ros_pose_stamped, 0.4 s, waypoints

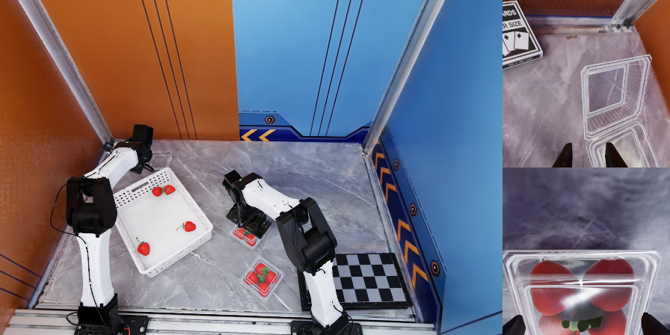R 307 -77 49, -1 -1 -100, -54 -84 1, 93. L 554 383 99, 44 55 -72, 90 -26 35, 27. Camera -141 -108 920, 64 3 -77, 3 -100 -1
right_pose: {position: {x: 0.3066, y: -0.0768, z: 0.0494}, orientation: {x: 0.959, y: -0.282, z: -0.002, w: 0.006}}
right_gripper: {position: 0.0932}
left_pose: {position: {x: 0.5545, y: 0.3826, z: 0.0989}, orientation: {x: -0.700, y: -0.606, z: -0.371, w: 0.068}}
left_gripper: {position: 0.0270}

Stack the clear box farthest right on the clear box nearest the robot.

right_pose: {position: {x: 0.3073, y: -0.0768, z: 0.0485}, orientation: {x: 0.960, y: -0.279, z: -0.004, w: 0.006}}
right_gripper: {position: 0.0934}
left_pose: {position: {x: 0.5546, y: 0.3826, z: 0.0990}, orientation: {x: -0.702, y: -0.603, z: -0.372, w: 0.070}}
left_gripper: {position: 0.0259}
